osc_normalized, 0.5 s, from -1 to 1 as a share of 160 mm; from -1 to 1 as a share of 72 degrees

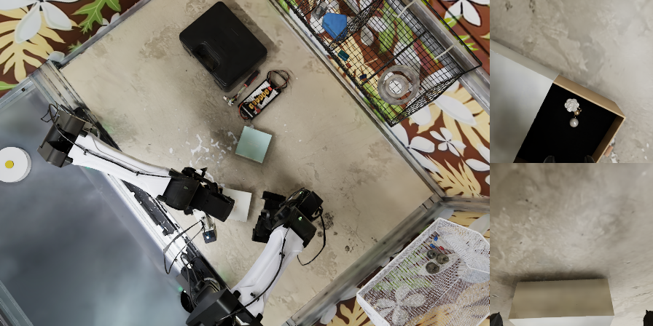R 265 -225 61, -21 27 -94, -80 -60 1, 94. L 166 -101 79, -7 -21 -97, -92 40 -2, 21. Camera 278 -135 924, 6 7 -100, 77 -63 0

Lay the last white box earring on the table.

[0.000, 0.000, 0.000, 0.000, 0.000, 0.000, -1.00, -0.001, 0.001, -0.002, 0.002, 0.000, 0.002, 0.56]
